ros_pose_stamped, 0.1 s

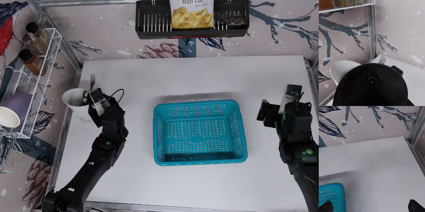R 392 -292 276, 85 -8 -52, -12 -99 -5, 85. L 416 336 248, 77 61 -18, 61 -79 -6, 53. Camera -1 -2 1057, 44 12 -89, 6 -99 -10
right_pose: {position: {x: 0.3923, y: -0.2922, z: 0.2757}, orientation: {x: 0.868, y: -0.067, z: 0.492, w: 0.009}}
right_gripper: {position: 0.0849}
left_pose: {position: {x: 0.4162, y: 0.3359, z: 0.2484}, orientation: {x: -0.734, y: -0.230, z: -0.597, w: 0.226}}
left_gripper: {position: 0.0535}

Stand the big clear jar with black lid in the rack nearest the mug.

right_pose: {position: {x: 0.3923, y: -0.2922, z: 0.2759}, orientation: {x: 0.868, y: -0.067, z: 0.493, w: 0.009}}
right_gripper: {position: 0.0845}
left_pose: {position: {x: 0.4217, y: 0.3614, z: 0.3171}, orientation: {x: -0.717, y: -0.278, z: -0.582, w: 0.264}}
left_gripper: {position: 0.0132}
